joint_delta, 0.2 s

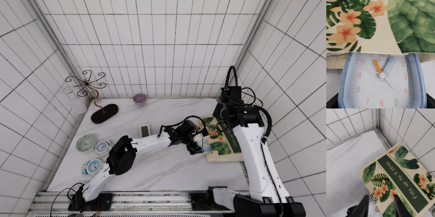R joints 1 76 90 -64 21 23, 329 -363 315, 60 -35 -72, -50 -86 0, 36. L joints -60 141 118 -21 22 13, 271 -278 85, 1 -77 -64, -99 -10 10, 85. Camera -54 -59 800, 65 0 -76, 0 -100 0

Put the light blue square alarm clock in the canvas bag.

L493514532491497494496
